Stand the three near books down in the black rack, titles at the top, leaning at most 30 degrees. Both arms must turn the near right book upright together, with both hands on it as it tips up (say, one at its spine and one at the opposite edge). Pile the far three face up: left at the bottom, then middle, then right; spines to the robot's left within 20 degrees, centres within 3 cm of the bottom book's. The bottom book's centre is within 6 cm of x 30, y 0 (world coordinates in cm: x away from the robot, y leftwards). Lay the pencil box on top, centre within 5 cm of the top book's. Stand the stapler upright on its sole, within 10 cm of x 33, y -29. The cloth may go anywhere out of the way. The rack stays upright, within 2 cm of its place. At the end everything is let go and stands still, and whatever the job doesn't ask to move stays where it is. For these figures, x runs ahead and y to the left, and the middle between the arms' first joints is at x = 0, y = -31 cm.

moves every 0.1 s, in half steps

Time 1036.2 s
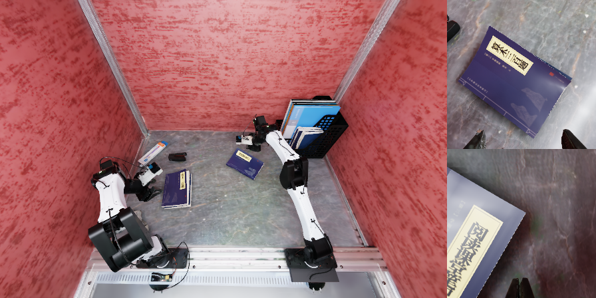C551 R539713420464589528508472596000 L432684342550577540564499423059

R541444488473582520500
R542444487474582518500
R542446487475582519500
R542450491478584518500
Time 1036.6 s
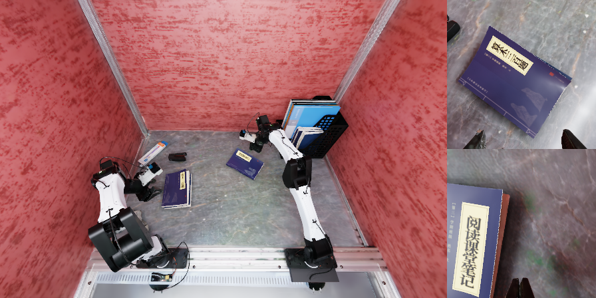C551 R544711417468591526544490589000 L432684342550577540564499423059

R542458487476584518500
R541458488479584517500
R540454490481584517500
R540452490482586516500
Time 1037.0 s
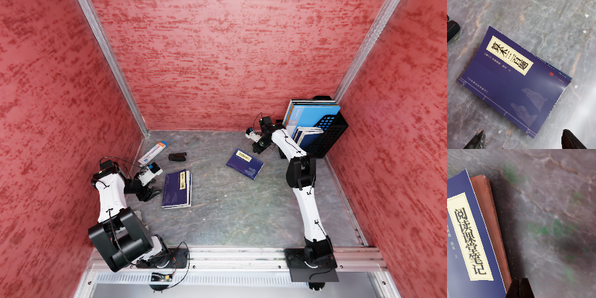C551 R549712413472593522574507567000 L432684342550577540564499423059

R542450491484586515500
R541454488484586515500
R542456487484586515500
R541458488485586513500
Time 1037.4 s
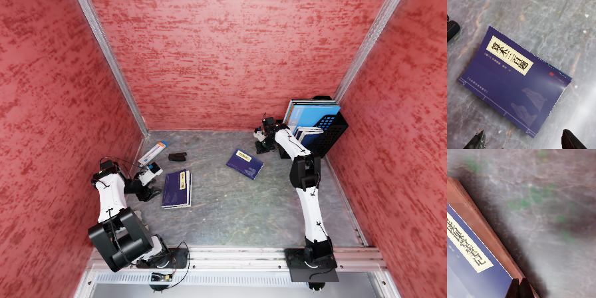C551 R554711410475595520593518532000 L432684342550577540564499423059

R541460488488586512500
R542480487486586511500
R543500485486586511500
R533496496495564506500
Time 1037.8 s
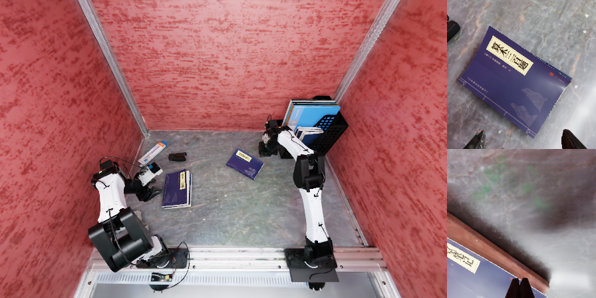C551 R558715405477596516597524492000 L432684342550577540564499423059

R522484504503542504500
R513464515511524501500
R509454518513514500500
R511454514513510500500
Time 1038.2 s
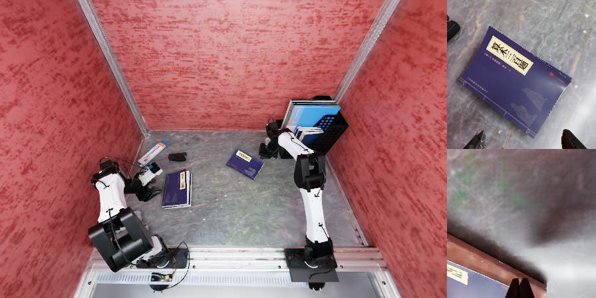C551 R559716405478596516595525480000 L432684342550577540564499423059

R510456511512508497500
R509460509512506499500
R507474508508502497500
R505496503
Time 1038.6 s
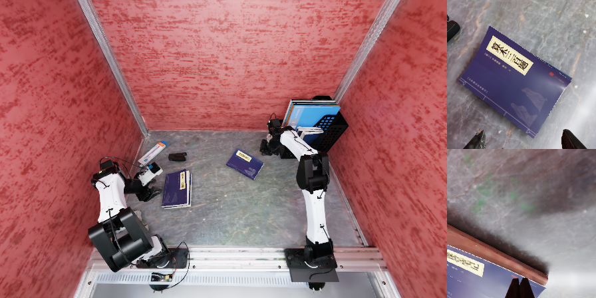C551 R560710407479595523594526480000 L432684342550577540564499423059

R505510498
R504512497
R502512496
R500512496
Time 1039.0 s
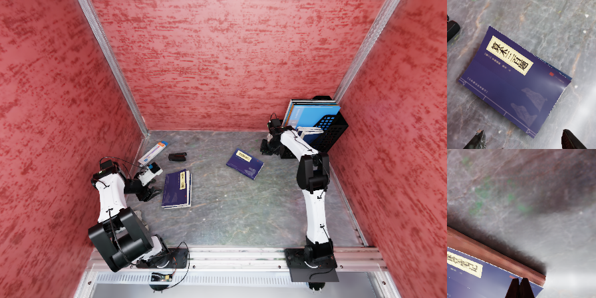C551 R560710407480595523594525479000 L432684342550577540564499423059

R500512496
R500512496
R499510497
R499510497
R499510497
R496526498
R496542500
R493556501
R490562506
